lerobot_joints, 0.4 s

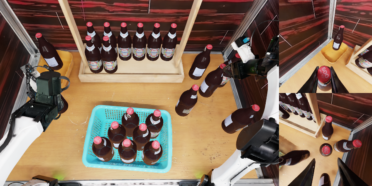R joints -25 110 114 -65 -29 -42, 448 -419 264, 58 27 -77, 43 -90 1, 56. L joints -12 74 55 -17 -46 -28, 372 347 249, 69 59 -42, 65 -76 0, 29. Camera -7 -12 867, 48 -4 -88, -1 -100 3
{"right_j1.pos": -25.1, "right_j2.pos": 109.5, "right_j3.pos": 113.6, "right_j4.pos": -64.8, "right_j5.pos": -29.0, "right_j6.pos": -42.2, "right_grip.pos": 59, "left_j1.pos": -12.0, "left_j2.pos": 74.3, "left_j3.pos": 55.2, "left_j4.pos": -17.0, "left_j5.pos": -45.6, "left_j6.pos": -28.4, "left_grip.pos": 31}

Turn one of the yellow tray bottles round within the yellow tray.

{"right_j1.pos": -24.3, "right_j2.pos": 109.8, "right_j3.pos": 112.4, "right_j4.pos": -62.8, "right_j5.pos": -28.6, "right_j6.pos": -41.3, "right_grip.pos": 60, "left_j1.pos": -12.4, "left_j2.pos": 73.6, "left_j3.pos": 53.1, "left_j4.pos": -15.8, "left_j5.pos": -45.8, "left_j6.pos": -28.6, "left_grip.pos": 0}
